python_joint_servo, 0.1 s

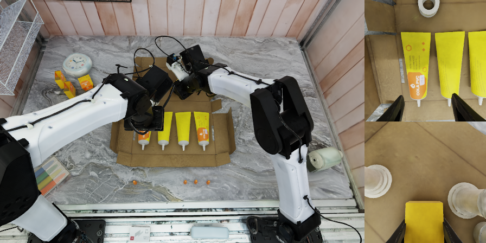R joints 29 133 98 -21 -6 -10, 486 -10 18, 42 37 -83, 65 -76 -1, 42. L joints -39 102 76 -54 -7 -37, 298 92 89, 22 -1 -98, -2 -100 1, 62. Camera -5 8 702, 45 -3 -89, -2 -100 3
right.servo_j([0.514, 2.320, 1.705, -0.360, -0.113, -0.168])
right.gripper.move(0.042)
left.servo_j([-0.680, 1.780, 1.331, -0.943, -0.129, -0.643])
left.gripper.move(0.062)

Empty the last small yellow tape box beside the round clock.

right.servo_j([0.517, 2.310, 1.710, -0.332, -0.097, -0.148])
right.gripper.move(0.041)
left.gripper.move(0.063)
